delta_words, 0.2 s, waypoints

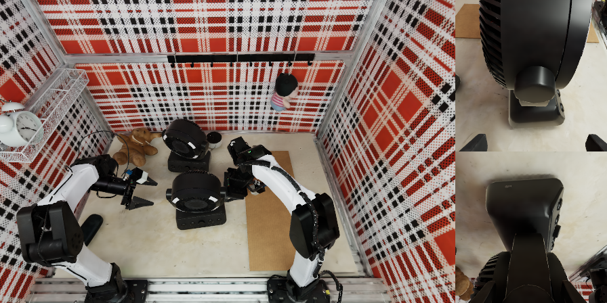R -12 732 400, -45 89 -4, 8 0 -100, 53. L -280 710 390, 87 50 3, 4 -2 -100, 75. Camera 902, -1 77 63, 100 1 0

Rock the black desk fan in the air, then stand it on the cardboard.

R right 0 tipaway 0 open 1 L left 1 down 2 away 1 tipaway 0 open 1
